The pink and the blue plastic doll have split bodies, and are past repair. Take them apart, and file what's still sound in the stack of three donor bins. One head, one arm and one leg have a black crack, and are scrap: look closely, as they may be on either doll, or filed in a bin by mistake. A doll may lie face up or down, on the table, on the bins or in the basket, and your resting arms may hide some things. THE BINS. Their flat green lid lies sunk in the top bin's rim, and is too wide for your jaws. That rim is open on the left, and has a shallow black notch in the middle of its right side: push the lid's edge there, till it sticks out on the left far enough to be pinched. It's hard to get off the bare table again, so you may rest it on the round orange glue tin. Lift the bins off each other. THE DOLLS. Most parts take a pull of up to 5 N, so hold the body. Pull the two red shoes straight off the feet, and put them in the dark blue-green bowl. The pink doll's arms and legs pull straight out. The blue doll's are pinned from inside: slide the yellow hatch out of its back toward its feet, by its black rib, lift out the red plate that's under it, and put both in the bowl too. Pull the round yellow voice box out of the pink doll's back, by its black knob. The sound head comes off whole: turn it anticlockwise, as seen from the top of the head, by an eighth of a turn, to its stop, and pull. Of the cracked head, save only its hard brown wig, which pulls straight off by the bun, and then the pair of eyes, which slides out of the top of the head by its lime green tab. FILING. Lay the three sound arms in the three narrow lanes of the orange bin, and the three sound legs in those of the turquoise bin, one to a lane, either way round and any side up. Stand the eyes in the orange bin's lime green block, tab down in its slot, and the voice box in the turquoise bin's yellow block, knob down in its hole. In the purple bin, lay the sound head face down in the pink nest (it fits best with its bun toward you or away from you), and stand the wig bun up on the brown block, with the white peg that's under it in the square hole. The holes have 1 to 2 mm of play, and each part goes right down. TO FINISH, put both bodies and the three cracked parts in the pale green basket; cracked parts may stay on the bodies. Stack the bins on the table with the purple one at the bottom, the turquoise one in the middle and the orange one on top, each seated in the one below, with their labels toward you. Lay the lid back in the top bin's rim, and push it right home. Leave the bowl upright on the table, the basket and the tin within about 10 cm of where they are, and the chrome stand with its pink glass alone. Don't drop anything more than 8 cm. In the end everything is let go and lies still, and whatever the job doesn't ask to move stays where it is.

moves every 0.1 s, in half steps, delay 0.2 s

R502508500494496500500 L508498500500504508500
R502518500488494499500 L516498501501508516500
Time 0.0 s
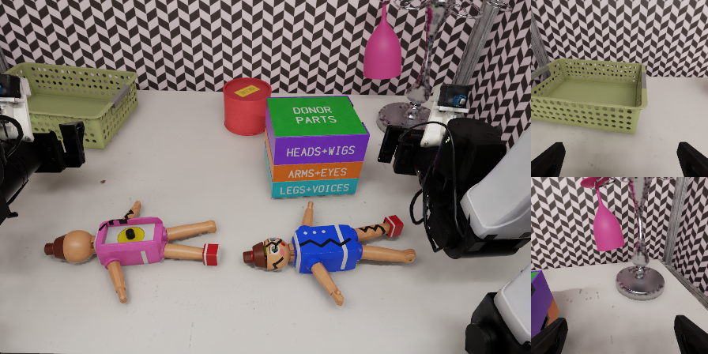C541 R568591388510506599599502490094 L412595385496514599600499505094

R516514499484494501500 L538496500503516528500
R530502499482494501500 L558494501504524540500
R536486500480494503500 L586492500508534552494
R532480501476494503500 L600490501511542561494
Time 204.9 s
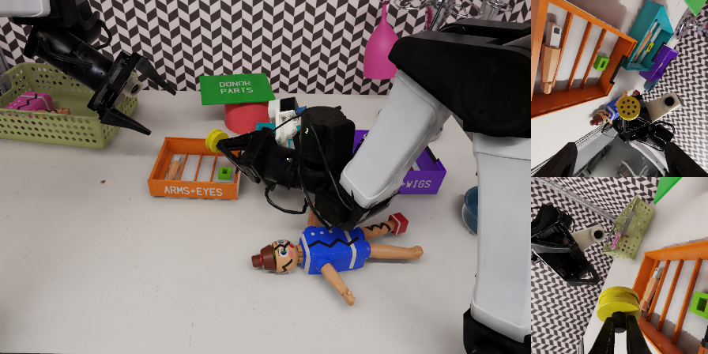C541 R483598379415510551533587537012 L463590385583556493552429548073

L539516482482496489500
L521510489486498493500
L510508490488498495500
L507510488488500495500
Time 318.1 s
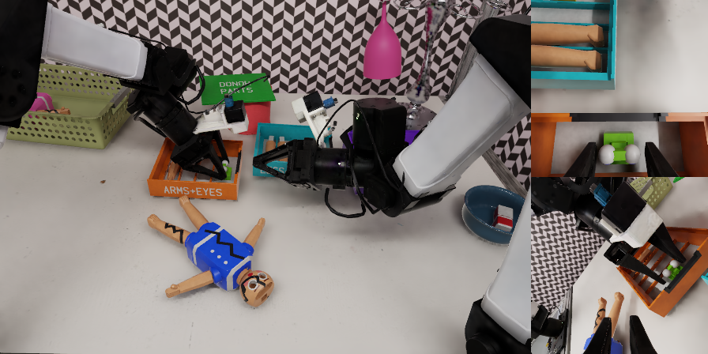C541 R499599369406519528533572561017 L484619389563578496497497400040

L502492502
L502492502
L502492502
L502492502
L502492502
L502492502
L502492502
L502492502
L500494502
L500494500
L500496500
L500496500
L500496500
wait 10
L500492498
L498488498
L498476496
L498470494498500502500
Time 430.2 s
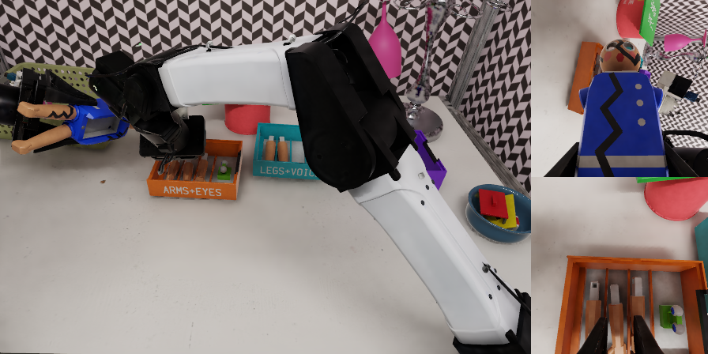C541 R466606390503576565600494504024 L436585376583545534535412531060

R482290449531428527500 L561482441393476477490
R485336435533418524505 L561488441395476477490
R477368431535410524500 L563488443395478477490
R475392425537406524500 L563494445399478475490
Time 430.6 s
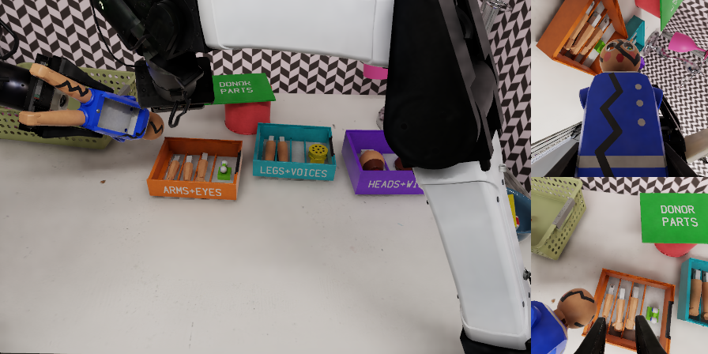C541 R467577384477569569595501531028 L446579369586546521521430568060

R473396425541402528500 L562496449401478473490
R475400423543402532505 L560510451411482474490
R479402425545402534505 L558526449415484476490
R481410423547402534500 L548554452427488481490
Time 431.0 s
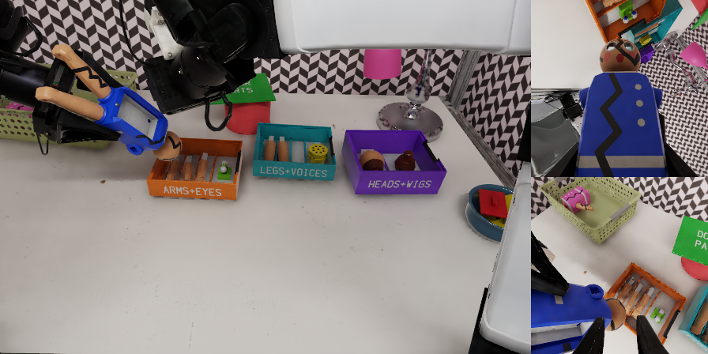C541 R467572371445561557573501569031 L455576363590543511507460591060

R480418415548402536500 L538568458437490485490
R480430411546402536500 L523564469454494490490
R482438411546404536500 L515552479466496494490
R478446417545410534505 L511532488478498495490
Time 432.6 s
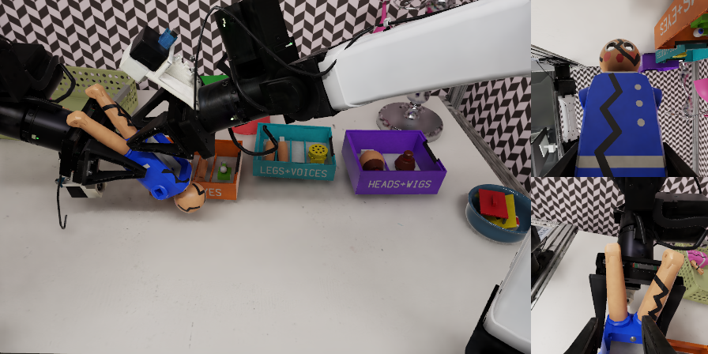C541 R459573350406535498491481598037 L462587355593537502499496600060

R497468488508494510500
R500474492506496506500
R502478496
R504484498
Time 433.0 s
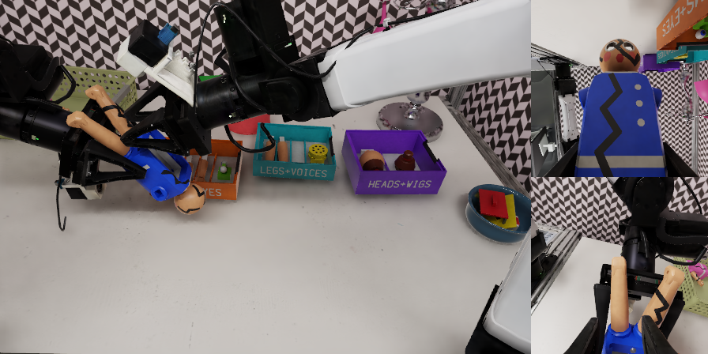C541 R458571348405531495488478597037 L462587355593537502499497600060

R502488500
R502494502
hold
R502504502
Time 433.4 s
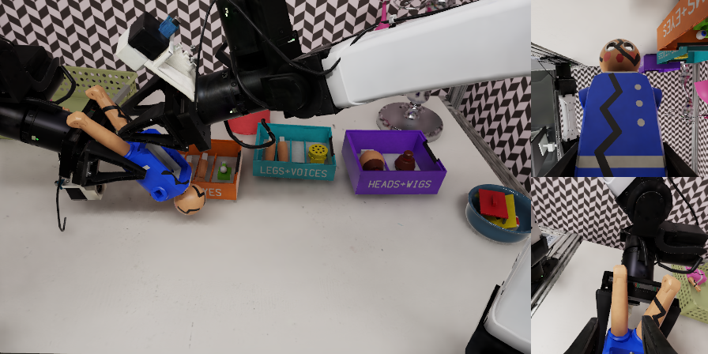C541 R458568348405529495487476596037 L462587355593537502500497600060

R502506502
R502506502
R502506502
R502506502
R502506502
R502506500
R502504500
R500504500
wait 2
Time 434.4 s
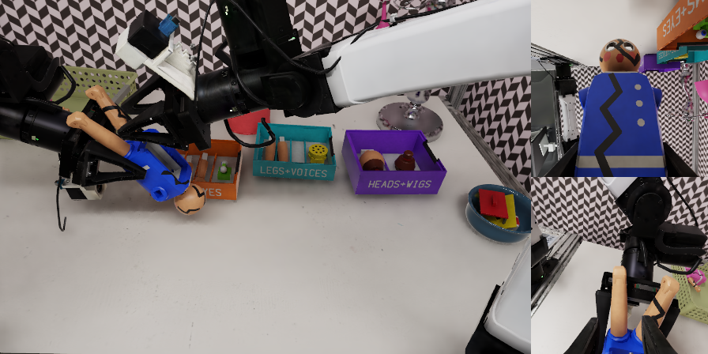C541 R458568348405530495487476596038 L462587355593537502500497600060

hold
R490506502496500500500
R482510503494500500500
R472514501
R462518500
R458524500494500500500
R458526502
R462522504
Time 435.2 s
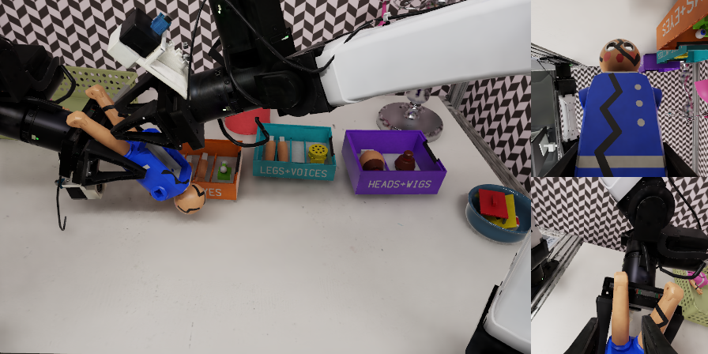C541 R455569347405530493486477596038 L462587355593537502500496600060

R462518504496500500500
R466516504
R472516505
R480518505
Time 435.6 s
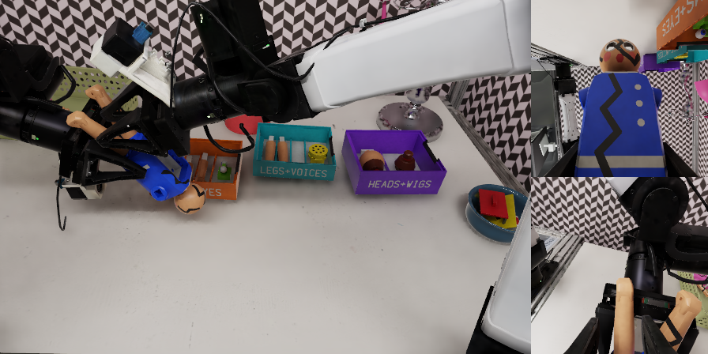C541 R451570347405530493486478596038 L462587355593537502500496600060

R484516505
R484514505
R486514505
R486516505
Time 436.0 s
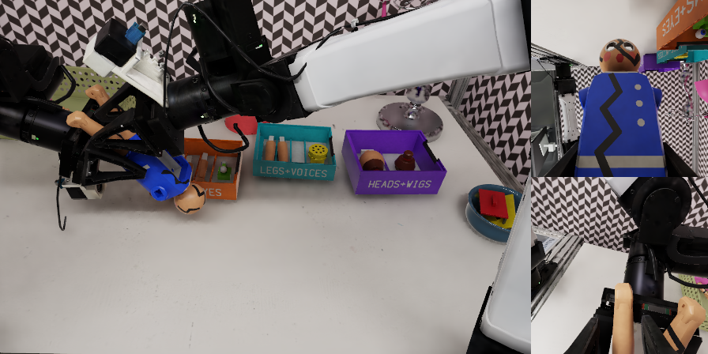C541 R450570347405530493486478596038 L462587355593537502500496600060

R490514504
R494508502
R496504502
R498504500
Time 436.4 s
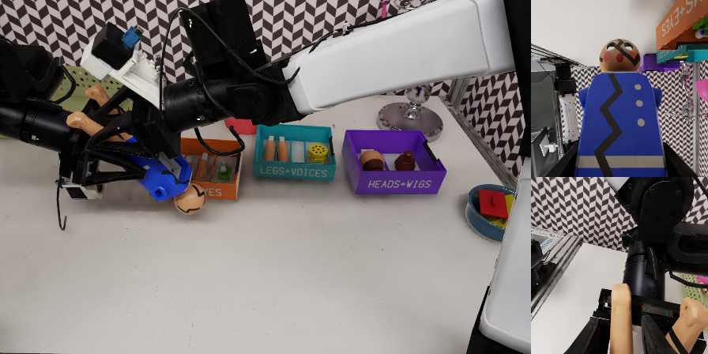C541 R449571347405530493486479597038 L462587355593537502500496600060

R498506500
R500506498
R500506498
R500506498
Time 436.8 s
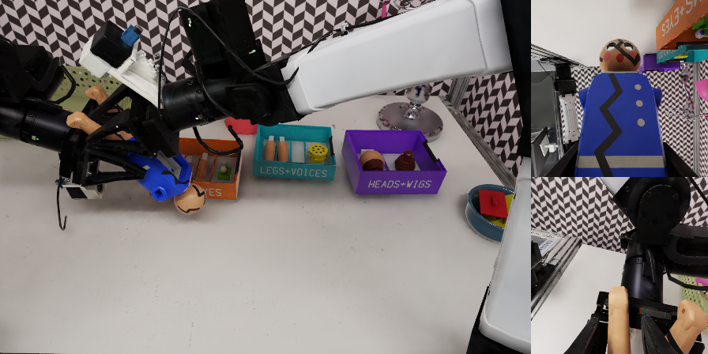C541 R448571348405529493486479597038 L462587355593537502500496600060

R500506498
R500506498
R500506498
R500506498
R500506498
R500506498
R500506498
R500506498
R500506498
R500508498
R498510496
R498510496
R498510496
R498510496500500498462
R498510496500500498462
R502510498500500498484
R502510496500498498484
R502510496500498498484
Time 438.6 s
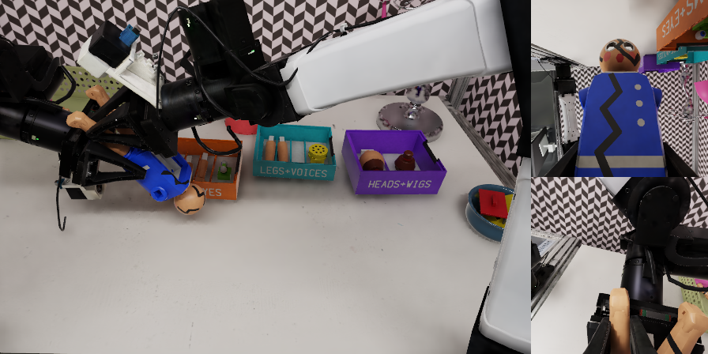C541 R448571348404529493487479597017 L462587355593537502500497600060

R502510498
R502510498
R502510498
R502510496
R502510496
R502510498
R502510498
R502510496
R500504496500498500490 L500502502
R498500494502498502490 L500504502502500502490
R498490492504496506490 L498506502
R496480490506494508490 L498510502502500506490
R495472488507494512490 L498514504502500506490
R493464486509492514490 L496516504504500508490
R491456486509490516490 L496518504504500510490
R491448484511490521490 L496520504502500510490
R491446484511490521490 L496520504502500510490
R489442481513490521490 L496522504502500510490
R489442481513490521490 L496520504504500510490
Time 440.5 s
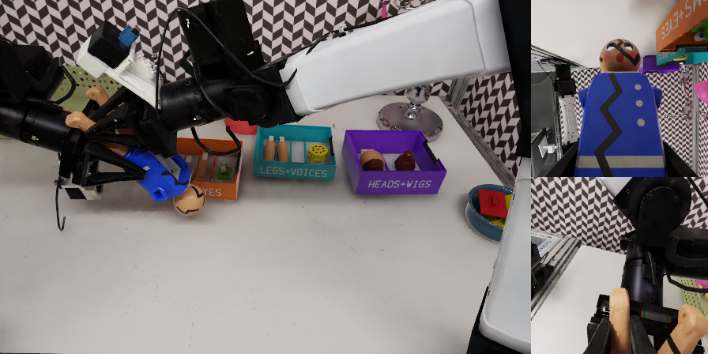C541 R447571347404529493487478597017 L462588355592538502499497600060

R489442481513490521490 L496520504504500510490
R491442484513490521490 L496522504502500510490
R491442482511490521490 L496522504502500510490
R491442482511490521490 L496522504502500510490
R491442482513490521490 L496522504502500510490
R491442484513490521490 L496520504502500510490
R491442484511490521490 L496520504502500510490
R487436481513488525490 L496526504501500512490
R485430479515488527490 L494532506503498516490
R479422477519486531490 L494534506503498516490
R475412473521484533490 L494538506501498518490
R475408467520482535490 L494536504501500516490
R476402461520482535490 L496534502501500516490
R484400455520482535490 L498534502501500514490
R492398448520480535490 L498534502501502514490
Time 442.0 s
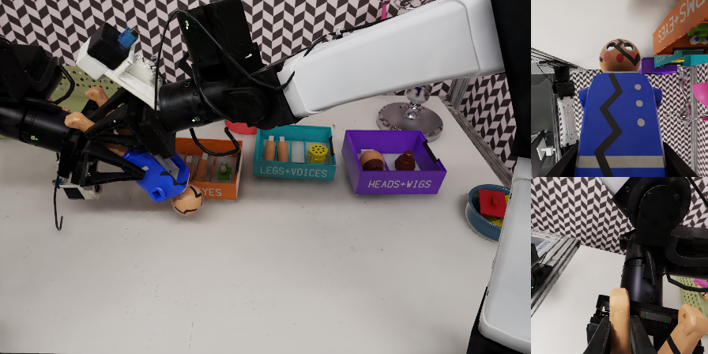C541 R447571348404528494487478597017 L461588355592539503498496600060

R498392456520480535490 L498534502501502514490
R504386462520482535490 L498532502501502514490
R499384470519482533490 L498532500501500514490
R495382478521482533490 L498532500501500514490
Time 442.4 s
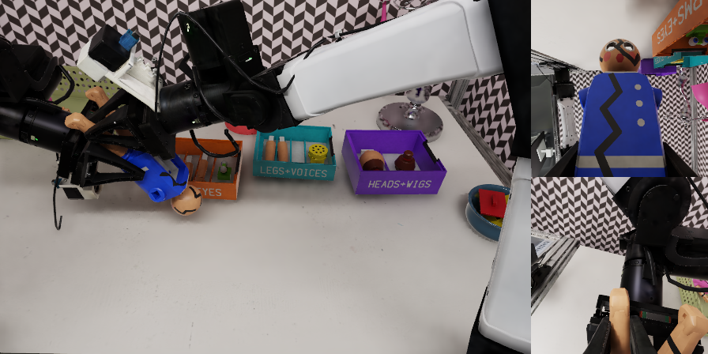C541 R447572348404527494487477596017 L461589355592540503498496600060

R491384478521482533490 L500532500501502514490
R487386477520482535490 L500532500501502514490
R487388471521482533490 L498532500501500514490
R490390465519482533490 L498532500501500514490
R490390465519482533490 L498532500501502514490
R490390465519482533490 L498532500501502514490
R490390465519482533490 L498532500501500514490
R490390465519482533490 L500532500501502514490
R490390465519482533490 L498532500501502514490
R490390465519482533490 L498532500501500514490
R490390465519482533490 L498532500501500514490
R490390465519482533490 L498532500501502514490
R486384465520480537490 L498538502501500516490
R482380463522480539490 L496544502501500520490
R476376459524478541490 L496544502501500520490
R470370455526478543490 L496544502501500518490
R474368449526476545490 L496544502501500518490
R479366441526476545490 L496542502501500518490
R487364437526476543490 L496542502501500518490
R495362434526474543490 L496542502501500518490
R501356440526476543490 L496542502501500518490
R504350446526476543490 L496542502501500518490
R504348454526476543490 L498542502501500518490
R502344462526476543490 L498542502501500518490
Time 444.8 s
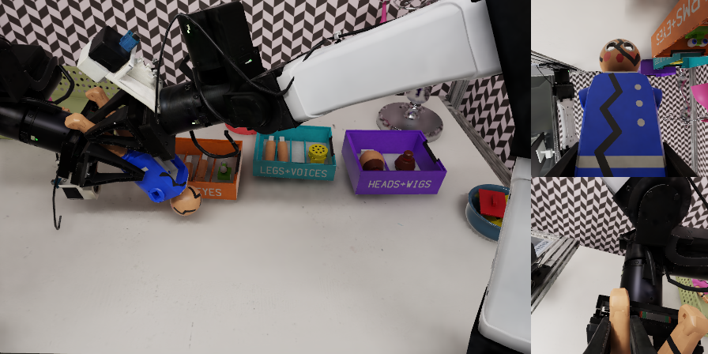C541 R447572348404527494488476596017 L461589356592540503498496600060

R493346470526476543490 L496542502501500518490
R487348475526478545490 L496542502501500518490
R485350469526476545490 L496542500501502518490
R486354461526476545490 L496542500501502518490
R486356457526478543490 L496542500499500518490
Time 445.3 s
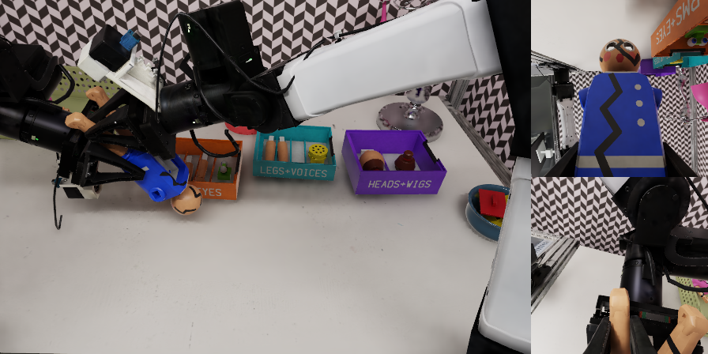C541 R447571348404527494487476596017 L461589356592540503498495600060

R490364456526478541490 L496542500497500518490
R490366456526480541490 L494540498497500516490
R490366456526480541490 L494538498495500516490
R490366456526480541490 L494538498495500514490
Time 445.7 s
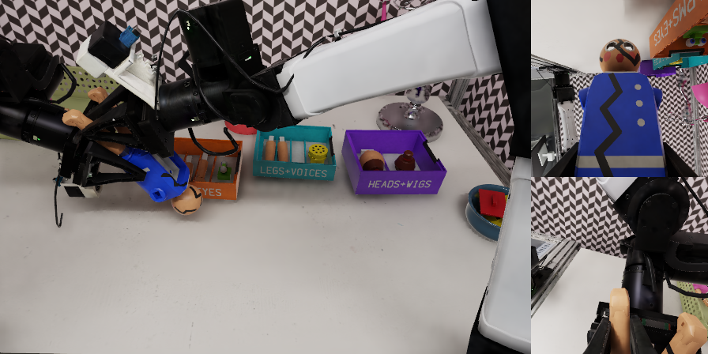C541 R447570348404526493487476596017 L461589356591541503499494600060

R490366458526480541490 L494538498495500514490
R490366458526480541490 L494536498495500514490
R490366458526480541490 L494536498495498514490
R492366458526480541490 L494536498495498514490
R492366458526480541490 L494536498495498514490
R492368460524480539490 L494536498495498514490
R492370462522482539490 L494536498495498514490
R494374466520484537490 L492536498495498514490
R495378470518486537490 L492536500495498514490
R495380474516488535490 L490536500495498514490
R497384478515490533490 L490536500497498514490
R497388480513492531490 L490534500497498514490
R499390484513492531490 L488534499497498514490
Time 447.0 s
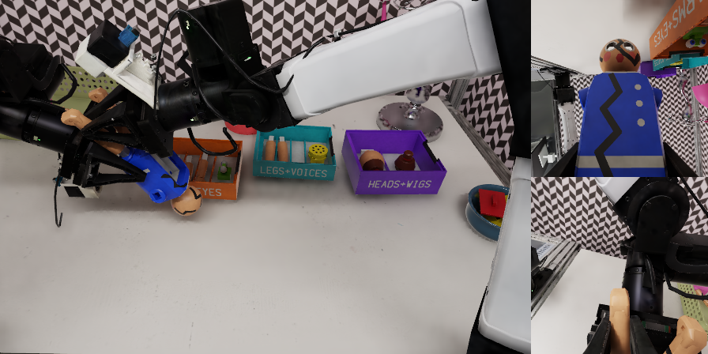C541 R446570348403525493487477596017 L461590356591542503499493600060

R499390484513492529490 L488534499497498514490
R503396488511494527490 L490528500496498510490
R504404492509496522490 L492516498
R510412500507500518490 L496500498
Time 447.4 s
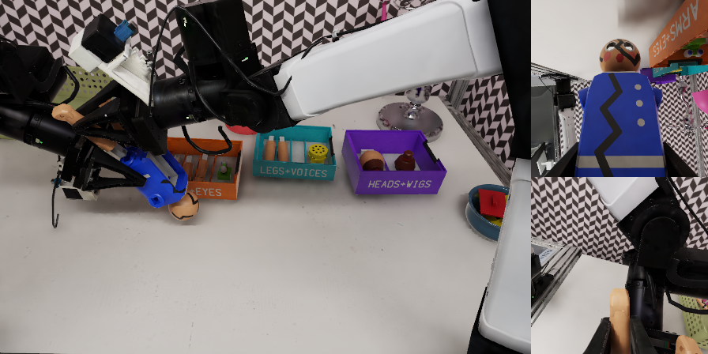C541 R445567345403521491486475596017 L460593356588547503499494600060

R512416503507500516490 L498494498
R512418503507500516490 L500492500
R514422503505502514490 L500492500
R514428503505502514490 L502492498
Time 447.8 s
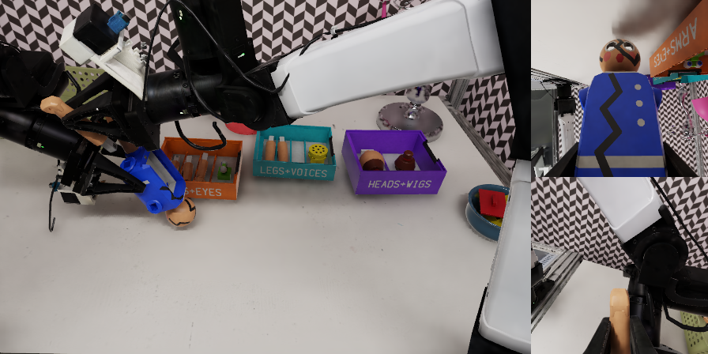C541 R443564344402519490485473595017 L460595356587549503499495600060

R516428505505502514490 L502492498
R516428507505502514490 L502492498
R518428507505502514490 L502492498
R516434507505502512490 L502492498
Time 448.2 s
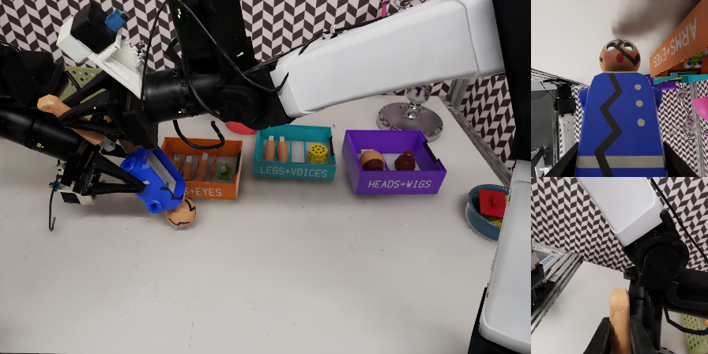C541 R443563344402518490485473595017 L460595356587549503500495600060

R512454503504500510490 L502492498
R506482506 L500494498
R502508508 L500496500
R500516508
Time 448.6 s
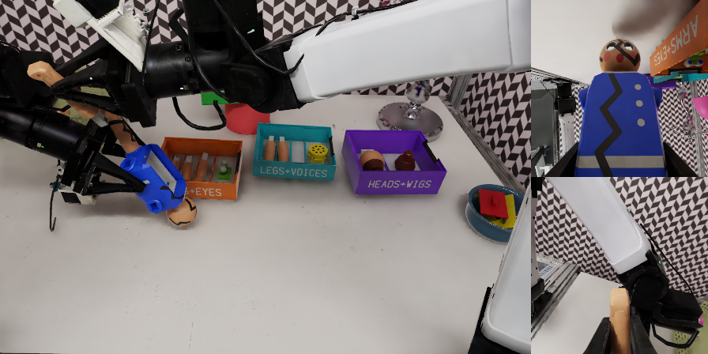C541 R445553343401511490487469594017 L460594356588548503500495600060

R498516506
R498516504
R498516502
R498516502
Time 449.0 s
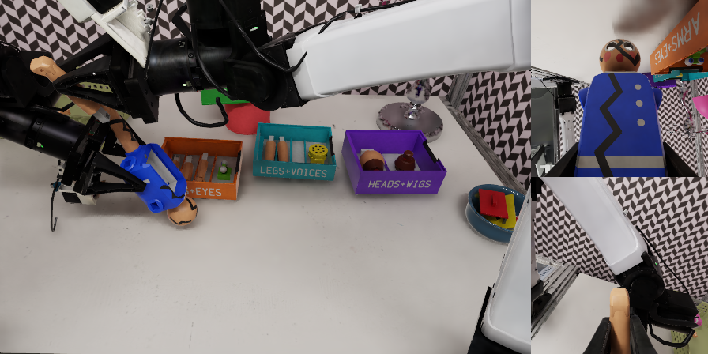C541 R445552344401511490487469594017 L460594356588547503500495600060

R498516502
R498516502
R498516502
R498514500
R500508500
R500506500
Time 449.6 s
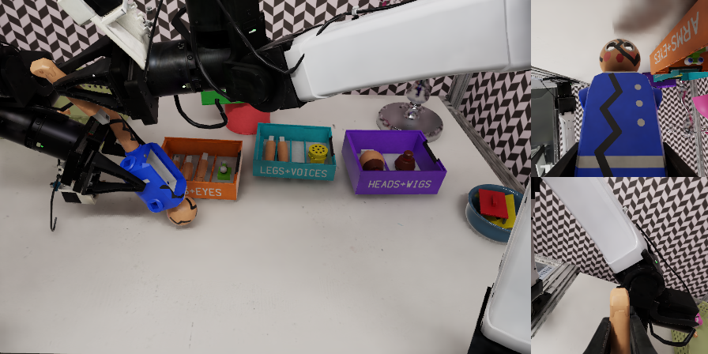C541 R445554344401512490487470594017 L460594356588548503500495600060

R500504500
R500504500
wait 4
R510504502498502498490
R520506507494504496490
R545516522486516489490
R566514535481524487490
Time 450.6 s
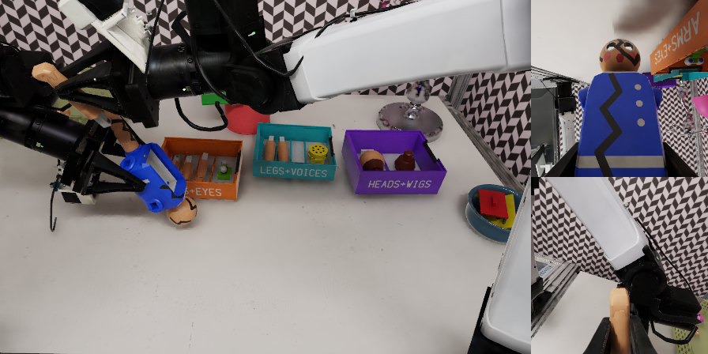C541 R445556345401513490487471595017 L460594356588548503500495600060

R594516550473540481490
R607512565469552481490
R613520573465562476490
R613534579459566472490
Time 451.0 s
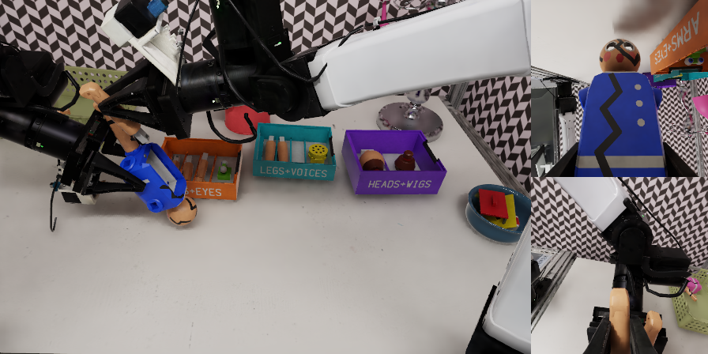C541 R457563352403523504500484599017 L460594356588548503500495600060

R610548581455570468490
R612558583453572466490
R613562579451572466490
R611558577451574466490
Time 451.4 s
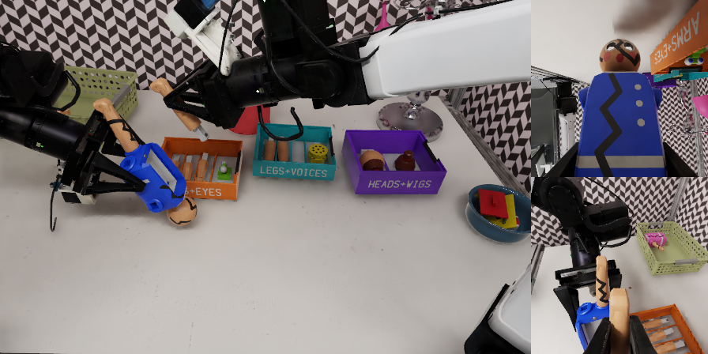C541 R473570366413540528532502595017 L460594356588548503500495600060

R607548577455574468490
R600542581457574468490
R600552581455572468490
R603564577452574464490
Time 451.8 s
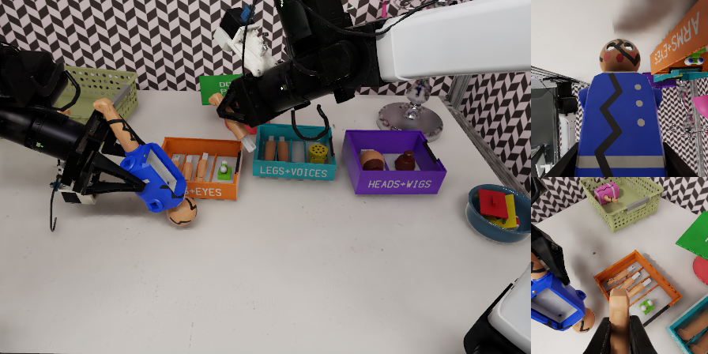C541 R489580378434561544564514576017 L460594356588548503500495600060

R603566571452572464490
R601562565454572464490
R599560561454570464490
R597560558456568464490
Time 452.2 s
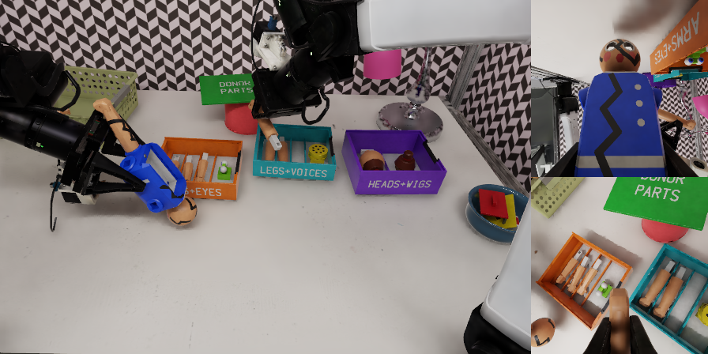C541 R502591392462581545588516545017 L460594356588548503500495600060

R590556556459564466490
R582554552463558468490
R566548541469548475490
R554542535477538479490
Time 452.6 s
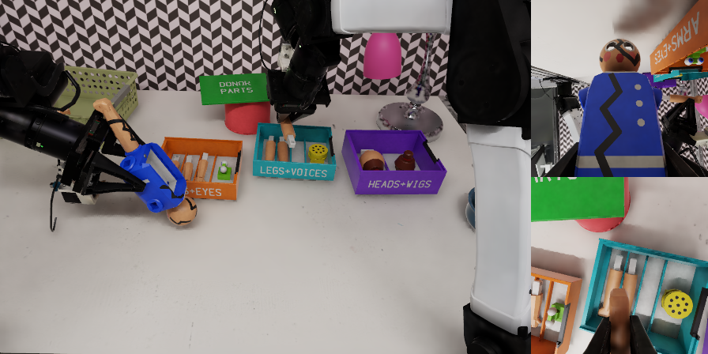C541 R513602406487592536599509512017 L460594356588548503500495600060

R543530514483526483490
R532520501487518485490
R522504493493510488490
R516494493496506490490
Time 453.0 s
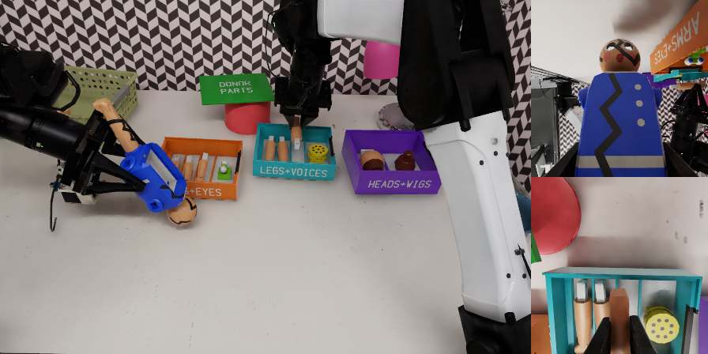C541 R519610412498596528600503496017 L460594356588548503500495600060

R514490493498504492490
R512490495498502492490
R512490495498502492490
R512490495498502492490
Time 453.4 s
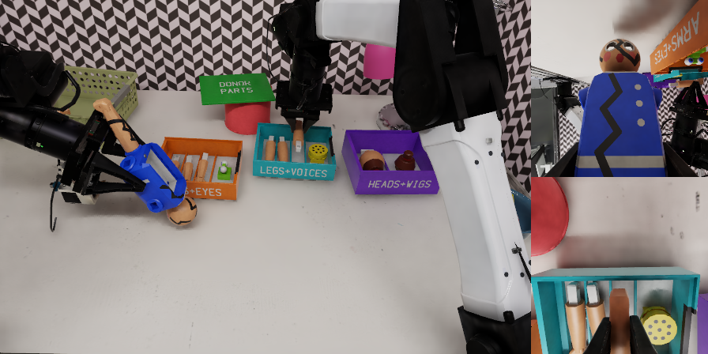C541 R519611412499596527600502495017 L460594356588548503500495600060

R510490496498502494490
R506492498
R504498498
hold
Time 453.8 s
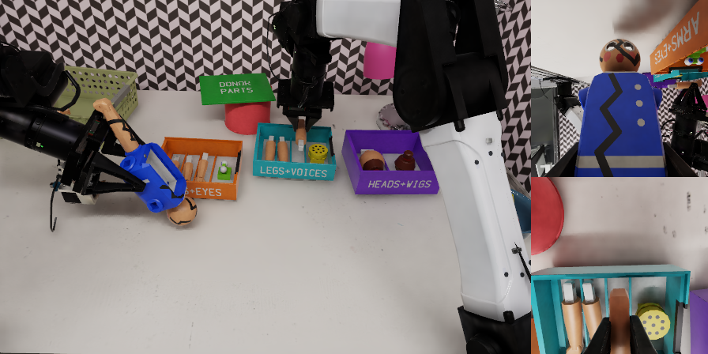C541 R521609411502596527600500494017 L460594356588548503500495600060

R500504498
R498504500
hold
hold
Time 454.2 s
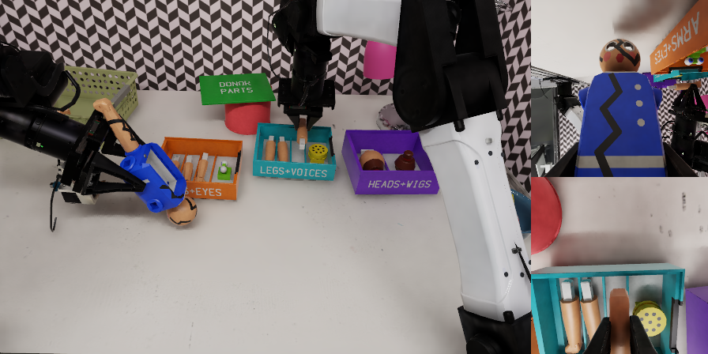C541 R521609411503597526600499494017 L460594356588548503500495600060

hold
R498496502
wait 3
R494502502504498502490
R490508504504496502490
R492520502
R494532498
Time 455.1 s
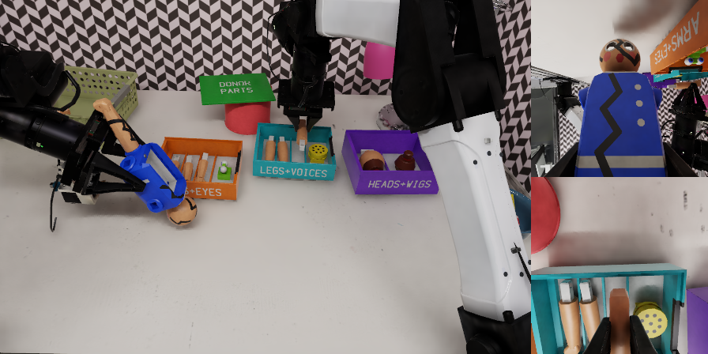C541 R521610411503596527600499494017 L460594356588548503500495600060

R498540494
R496536496
R496530498
R496526496500496500490
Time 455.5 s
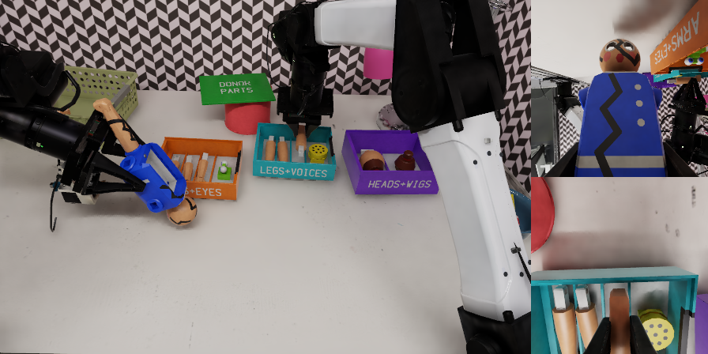C541 R521615411503596526600499494017 L460594356588547503500495600060

R498522496
R498518496
R498518494
R498516492
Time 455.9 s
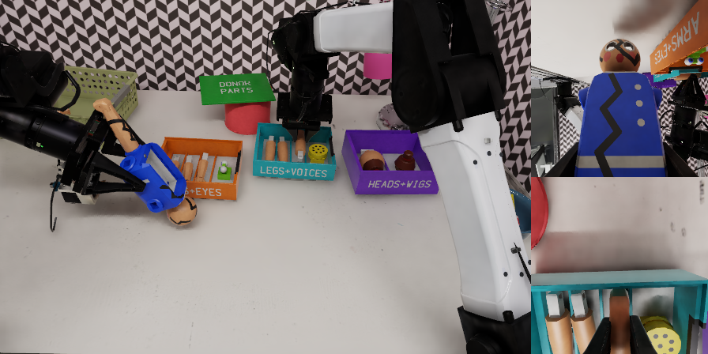C541 R521617411502596527600499494017 L460594356588548503500495600060

R498516492
R500516490
R500512492
R498504496
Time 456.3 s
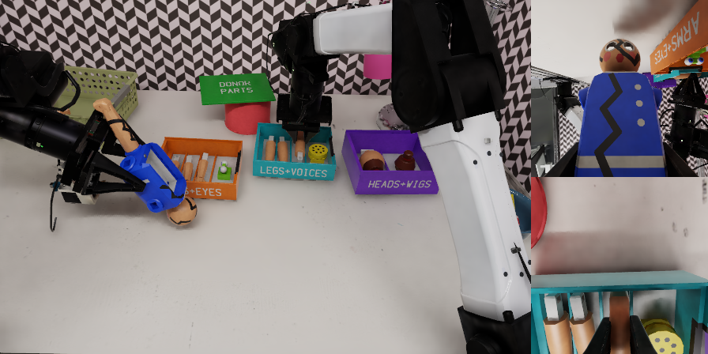C541 R521618411503596526600499494017 L460594356588547503500495600060

R498496502502498502514
R498496500500498502507
R498496500500500502505
R498496498
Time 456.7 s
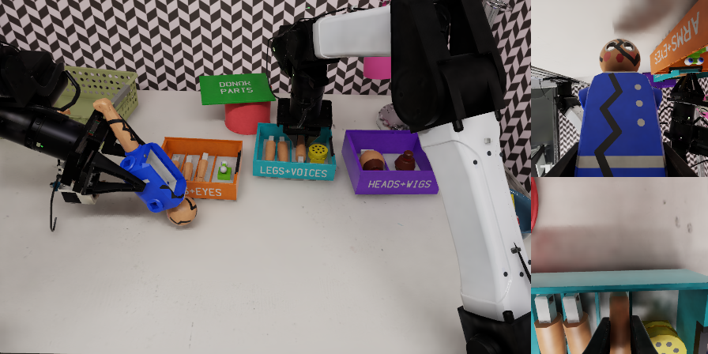C541 R521619411503596526600499494027 L460594356588547503500495600060

R498496498
R500496498
R500496498
R500496498
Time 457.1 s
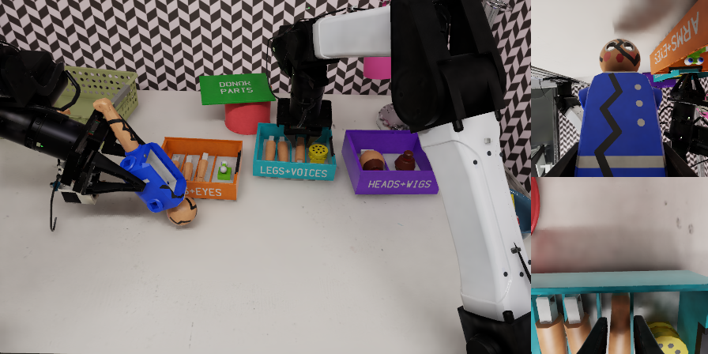C541 R521619411502596526600499495024 L460594356588547503500495600060

R500496498
hold
hold
hold
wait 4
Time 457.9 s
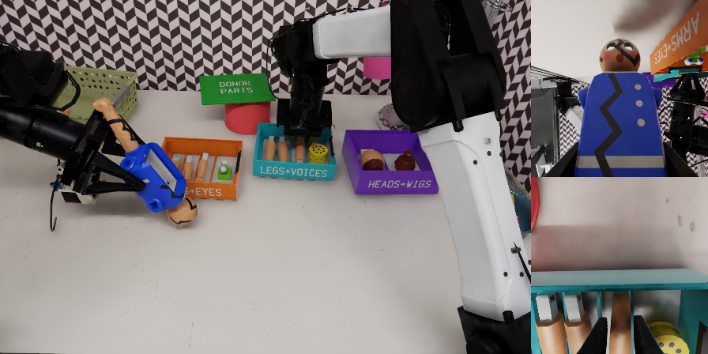C541 R521619410502597526600499495024 L460594356588548503500495600060

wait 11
R500494500 L496496494
R500490498 L493490488498502502490
R502480494 L483480483498504504490
R504474492498500498500 L475474483498506506490
R502464496 L458462492505506512490
R500458502 L446456498511506519490
R498460508502500500500 L433450513523508531490
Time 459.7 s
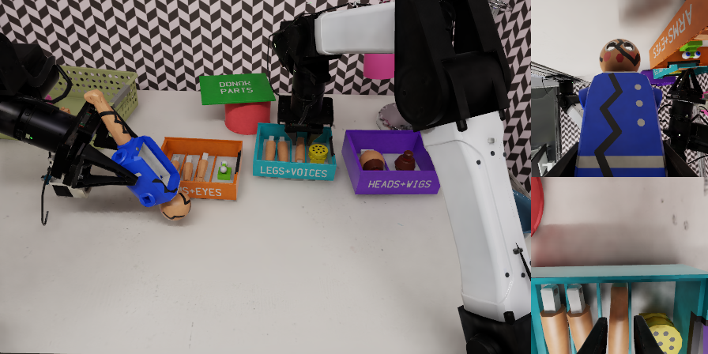C541 R521616409502597525600499495024 L456589356587549503501493600060

R498472506 L425448523532512541490
R502492498 L424458533540514552490
L424470537541516558490
L428490541539518564490
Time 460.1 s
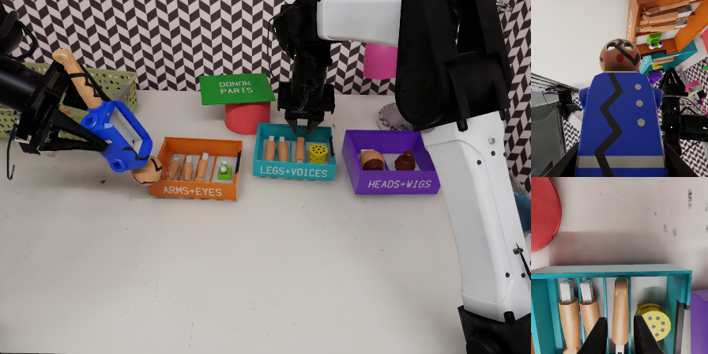C541 R521610410502596526600500495024 L446576363579560513505472596060

L428500549539518568490
R498500504 L429510559539516572490
R498500506 L429518567537516576490
R500502506 L428522577537516578490
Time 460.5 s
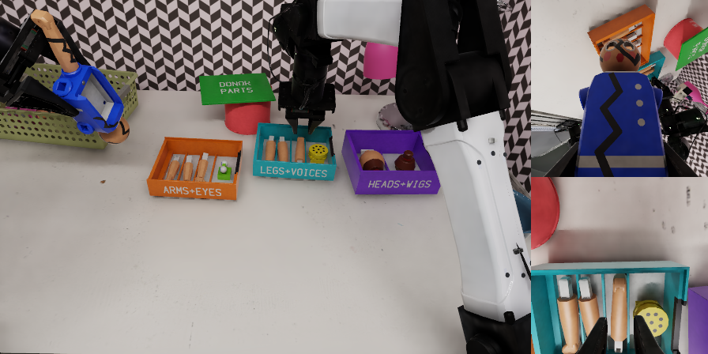C541 R521610410502597526600499495024 L436569370561575525522453586060

R500506502 L430520587538516582490
R502510500 L430518593540516584490
R502510498 L429516599540516586490
R502510498 L427514605538514588490
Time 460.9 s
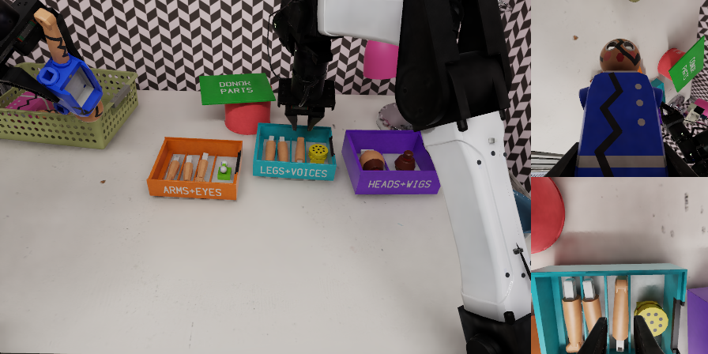C541 R521609411502596527600500495024 L429570378537586534545451575060

R502510498 L425512613538512590490
R502510500 L423510617536510590490
R502510498 L423508619536508592490
R500510498 L420506623534504592490
